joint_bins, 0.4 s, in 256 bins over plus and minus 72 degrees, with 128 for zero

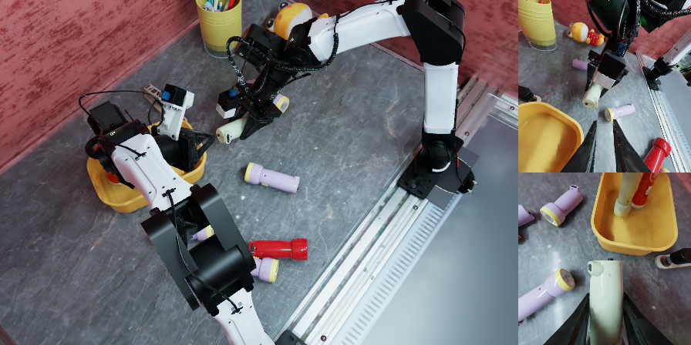R joints 23 108 72 -25 -32 -47, 372 -55 81, 18 63 -75, 98 -21 6, 36. L joints -15 114 92 -51 61 49, 364 51 166, -11 -87 -47, -94 -7 34, 18. Camera -27 365 862, 32 -40 -86, -77 -63 0

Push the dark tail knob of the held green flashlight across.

129 121 116 140 121 136 0 128 129 129 127 128 129 48
